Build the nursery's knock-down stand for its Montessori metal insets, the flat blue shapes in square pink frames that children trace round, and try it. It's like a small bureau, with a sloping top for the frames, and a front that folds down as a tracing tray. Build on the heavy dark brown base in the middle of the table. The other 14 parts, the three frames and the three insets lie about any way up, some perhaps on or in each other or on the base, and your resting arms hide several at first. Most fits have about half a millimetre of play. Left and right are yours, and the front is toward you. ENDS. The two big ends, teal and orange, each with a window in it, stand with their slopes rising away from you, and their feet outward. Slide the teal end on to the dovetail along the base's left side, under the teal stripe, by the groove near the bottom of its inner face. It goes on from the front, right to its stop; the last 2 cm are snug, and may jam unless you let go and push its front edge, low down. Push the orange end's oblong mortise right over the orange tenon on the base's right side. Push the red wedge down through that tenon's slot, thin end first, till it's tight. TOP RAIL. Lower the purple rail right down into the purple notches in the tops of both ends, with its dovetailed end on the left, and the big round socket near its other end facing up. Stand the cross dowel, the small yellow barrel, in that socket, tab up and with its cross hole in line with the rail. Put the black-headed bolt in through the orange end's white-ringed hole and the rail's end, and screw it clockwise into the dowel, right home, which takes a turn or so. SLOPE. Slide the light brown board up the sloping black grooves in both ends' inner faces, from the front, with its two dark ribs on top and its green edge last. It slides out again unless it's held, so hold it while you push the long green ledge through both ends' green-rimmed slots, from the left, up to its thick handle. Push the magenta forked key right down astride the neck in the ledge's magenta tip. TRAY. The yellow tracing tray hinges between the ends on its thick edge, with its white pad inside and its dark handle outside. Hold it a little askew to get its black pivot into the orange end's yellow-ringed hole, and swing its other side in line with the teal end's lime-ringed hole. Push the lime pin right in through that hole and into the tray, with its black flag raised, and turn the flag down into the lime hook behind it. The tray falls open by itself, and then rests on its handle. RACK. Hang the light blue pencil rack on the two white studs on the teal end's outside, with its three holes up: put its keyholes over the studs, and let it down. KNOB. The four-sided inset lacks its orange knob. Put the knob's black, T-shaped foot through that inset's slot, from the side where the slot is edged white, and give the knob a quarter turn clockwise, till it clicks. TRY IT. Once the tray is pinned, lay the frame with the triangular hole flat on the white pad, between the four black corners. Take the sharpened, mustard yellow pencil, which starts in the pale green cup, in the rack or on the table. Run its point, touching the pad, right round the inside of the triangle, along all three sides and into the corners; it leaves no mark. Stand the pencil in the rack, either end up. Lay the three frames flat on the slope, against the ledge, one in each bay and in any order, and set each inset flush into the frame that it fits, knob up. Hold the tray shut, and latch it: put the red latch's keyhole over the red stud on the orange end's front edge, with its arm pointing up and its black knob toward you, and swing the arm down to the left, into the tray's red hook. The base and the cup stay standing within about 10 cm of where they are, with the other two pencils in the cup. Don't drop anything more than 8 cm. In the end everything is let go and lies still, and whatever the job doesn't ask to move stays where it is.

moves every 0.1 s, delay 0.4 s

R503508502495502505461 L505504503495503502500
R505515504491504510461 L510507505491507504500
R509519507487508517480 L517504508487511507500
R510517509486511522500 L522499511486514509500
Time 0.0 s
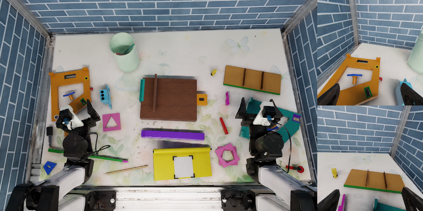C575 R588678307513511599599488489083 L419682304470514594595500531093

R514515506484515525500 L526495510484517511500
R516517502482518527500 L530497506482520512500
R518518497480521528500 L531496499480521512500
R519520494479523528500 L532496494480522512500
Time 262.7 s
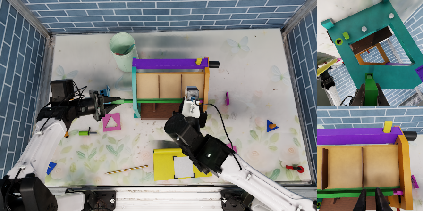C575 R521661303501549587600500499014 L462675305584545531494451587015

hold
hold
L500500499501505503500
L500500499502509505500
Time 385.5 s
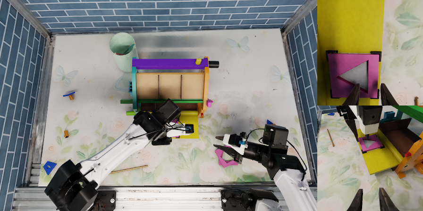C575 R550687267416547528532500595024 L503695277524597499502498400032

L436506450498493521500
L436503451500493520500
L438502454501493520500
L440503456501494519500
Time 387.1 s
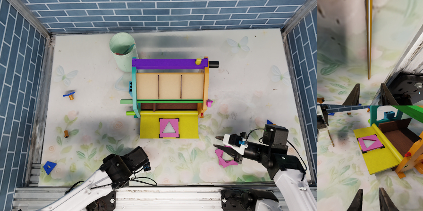C575 R550687267416547528532500595024 L457703240478597494519498402032

L495499498
L495499498
L495499498
L497499498
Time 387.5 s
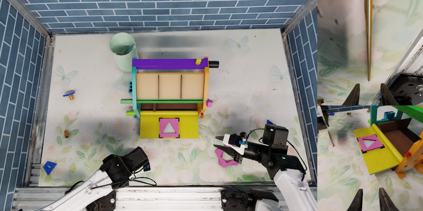C575 R550687267416547528532500595024 L457703240479598494519498402032

L497499498
L498500498
L498500498
L498500498
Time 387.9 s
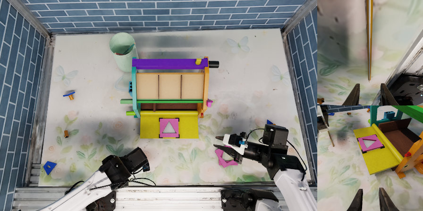C575 R550687267416547528532500595024 L457703240478598496518500402032

L498500499
L499500499
hold
hold
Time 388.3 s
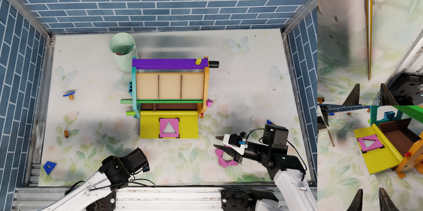C575 R550687267416547528532500595024 L456703240478597496518500402032

hold
L497505501
L495510503499500501500
L493514503
L494516506
L496519506
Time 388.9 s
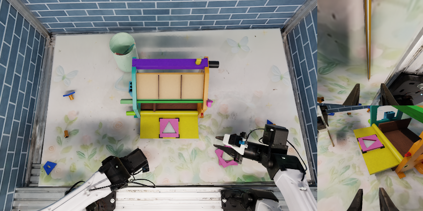C575 R550687267416547528532500595024 L456703240477597495518499402032

L499520506
L501518505
L502515505501501499500
L503511505
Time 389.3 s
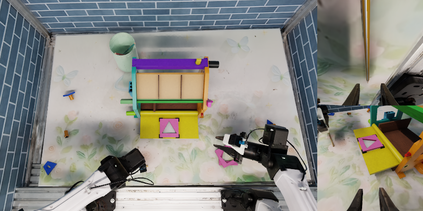C575 R550687267416547528532500595024 L452708239475597493519498402032

L503508505
L502505505
L502504504
L502503504
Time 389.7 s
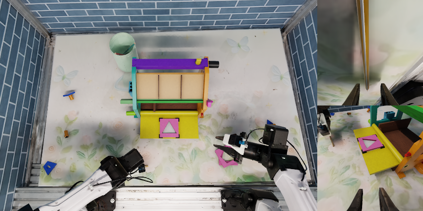C575 R550687267416547528532500595024 L451711239474596493518498402032

L502503504
L501503504
L501503503
L501502502
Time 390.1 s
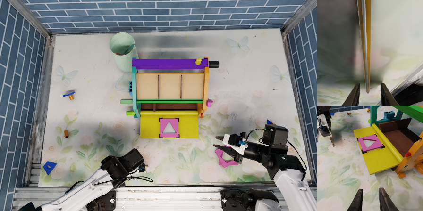C575 R550687267416547528532500595024 L452712239475597494518498402032

hold
hold
hold
hold
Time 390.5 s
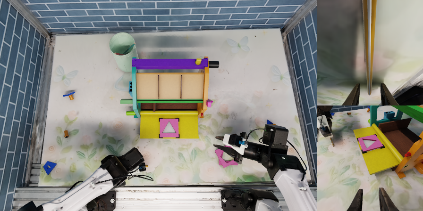C575 R550687267416547528532500595024 L452713240475597494518499402032

L499500499499500500468
L499500499499500500468
L499500499499500500487
L500500499499500500495
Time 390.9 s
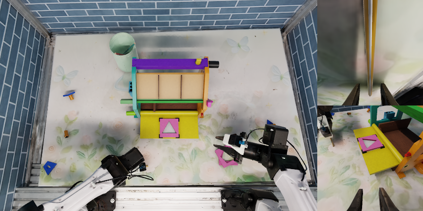C575 R550687267416547528532500595024 L452713240475597494518499402022

L500500499499500500495
L500500499500500500495
hold
hold
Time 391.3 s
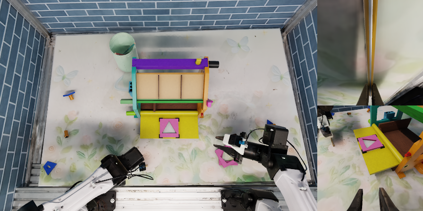C575 R550687267416547528532500595024 L452713240475597494518499402006

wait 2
L500486501501498500495
L501472504503497500495
L513463518515495494495
L527459534527494486495
L529465540533490482495
L528470542536487481495
L532470546537484476495
L535468548538483472495
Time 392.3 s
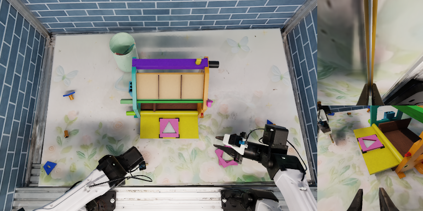C575 R550687267416547528532500595024 L455704245483598507521511403006

L537464548537481467495
L539459547537481463495
L543454547536480459495
L547450546534480457495
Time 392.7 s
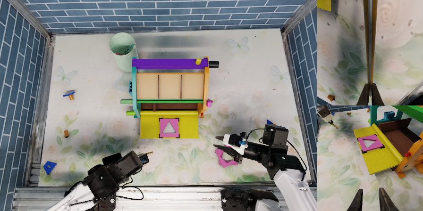C575 R550687267416547528532500595024 L462697255500593537537535414006

L552448545531481456495
L556446543529482455495
L558451540525483457495
L560453537522485458495
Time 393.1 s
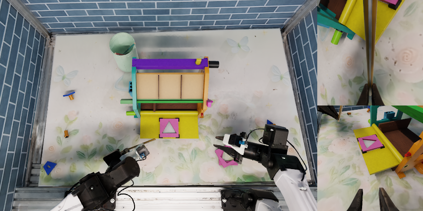C575 R550687267416547528532500595024 L472690265518575564561542433006

L560459533520486458495
L560460530519487458495
L557463526517488459495
L553464522516489460495
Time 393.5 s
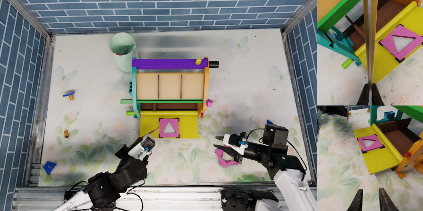C575 R550687267416547528532500595024 L487686274527556578579533449006

L544466518514491464495
L536469513512493468495
L524474510510494475495
L518479507508496481495
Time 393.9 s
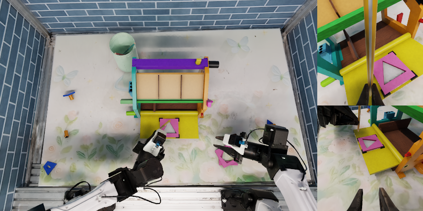C575 R550687267416547528532500595024 L501688279531542585589519458006

L513482506507497485495
L511484505506498487495
L509486503505498489495
L507488502504498490495
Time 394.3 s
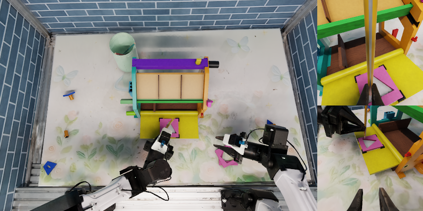C575 R550687267416547528532500595024 L506689281533534588592509462006

L506487502504498491495
L505487502504498492495
L505486501504499492495
L505486501503499492495
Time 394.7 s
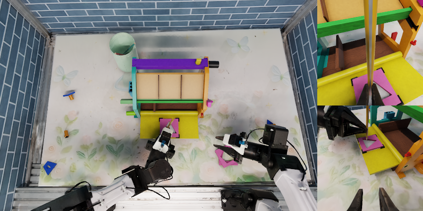C575 R550687267416547528532500595024 L507690282533532589593507463006

L505487501503499492495
L505487501503499493495
L504488501503499493495
L503490501502499495495
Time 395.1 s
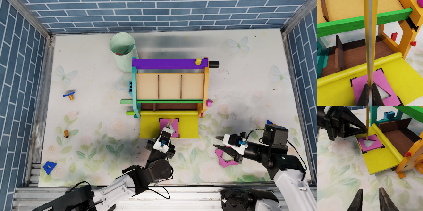C575 R550687267416547528532500595024 L507690282533531589593506463006

L502493501502499496495
L501497501
L501498501
hold
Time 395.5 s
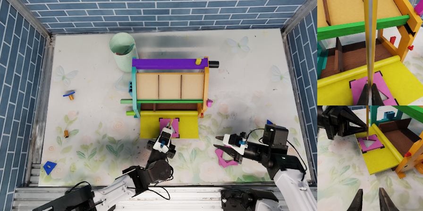C575 R550687267416547528532500595024 L508687282534527590593502464006

hold
hold
L500504500
L500506500
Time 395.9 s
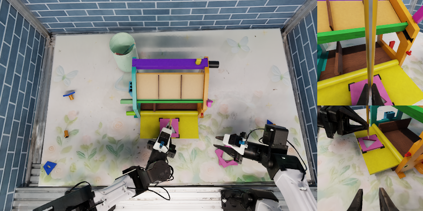C575 R550687267416547528532500595024 L508686282534525590593501464006

L500507500
L500507500
L500507499
L499507499
L499508499
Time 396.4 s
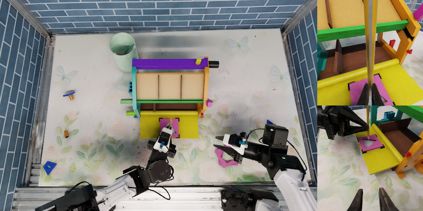C575 R550687267416547528532500595024 L508688282534526590593501464006

L499508499
L499508499
L499508499
L498509498
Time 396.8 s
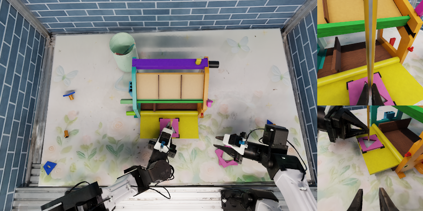C575 R550687267416547528532500595024 L509690282534526590593501465006

L498512498
L498512497498501503495
L498511497498502504495
L497511497497502505495
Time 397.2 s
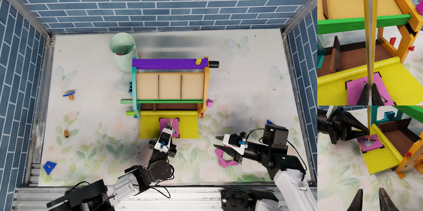C575 R550687267416547528532500595024 L509691283534524591594499465006

L497511497497502505495
L497512496497502505495
L497512496497502505495
L497511497497502504495
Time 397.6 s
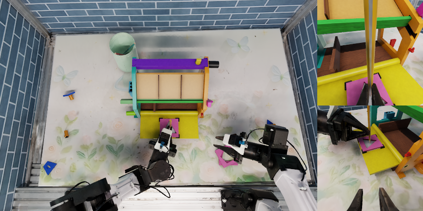C575 R550687267416547528532500595024 L509691283534523591594498466006

L500500500500500500495
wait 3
L499505505497502507495
L499510510495503513495
L501509511495504511495
L500509513497502508495
L497510512498501506495
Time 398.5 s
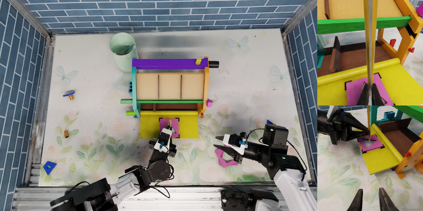C575 R550687267416547528532500595024 L509691283534524591594499465006

L496512512498501506495
L495513513498500506495
L494513513498499506495
L495513510498499506495
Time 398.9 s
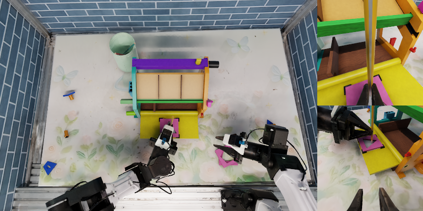C575 R550687267416547528532500595024 L510691285536526590593501463006

L495513507498499507495
L495513506498499507495
L495513506498499507495
L495513506498499507495
